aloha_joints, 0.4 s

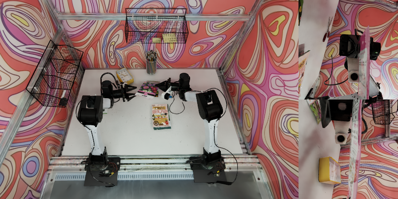R joints 16 127 76 41 -67 -85, 459 -20 149, 14 99 -7, 24 3 97, 3. L joints -3 117 57 45 75 -93, 423 124 136, 22 -97 -6, 31 1 95, 52. Camera -192 39 985, 54 -1 -84, -1 -100 0
[-0.053, 2.042, 0.996, 0.787, 1.304, -1.625, 0.55, 0.271, 2.212, 1.323, 0.722, -1.162, -1.487, 0.04]

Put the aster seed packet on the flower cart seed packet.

[-0.042, 2.059, 0.958, 0.972, 1.351, -1.715, 0.56, 0.256, 2.297, 1.394, 0.703, -1.259, -1.495, 0.00]
